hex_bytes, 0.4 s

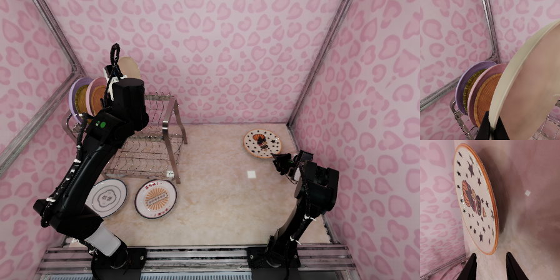R 340 838 570, -33 52 79, 16 85 -50, 31. L -326 371 502, -69 9 72, 72 22 66, 6. Camera 890, -1 77 64, 100 1 0

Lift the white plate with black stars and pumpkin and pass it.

7FE7FB8048097FA7FFAA475078590590D7D08DEFFF
